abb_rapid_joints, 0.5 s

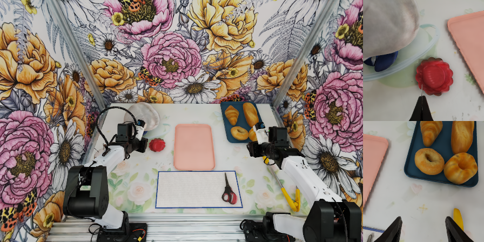R joints -2 72 47 -25 -8 -9, 339 -295 139, 66 11 -75, 17 -99 0, 59. L joints -1 89 50 -10 17 12, 395 248 97, 62 -30 -73, -36 -93 8, 0. Camera -131 53 886, 65 0 -76, 0 -100 -1
T_ROB_R: MoveAbsJ [-2.3,71.8,47.3,-24.8,-7.8,-8.8], vmax, fine, tool0;
T_ROB_R: g_MoveTo 58.6;
T_ROB_L: MoveAbsJ [-0.9,89.2,49.9,-9.8,16.7,11.9], vmax, fine, tool0;
T_ROB_L: g_MoveTo 0.1;

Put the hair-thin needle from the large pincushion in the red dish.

T_ROB_R: g_MoveTo 59.6;
T_ROB_L: MoveAbsJ [-15.1,94.2,33.9,28.4,-2.4,-1.3], vmax, fine, tool0;
T_ROB_L: g_MoveTo 0.0;
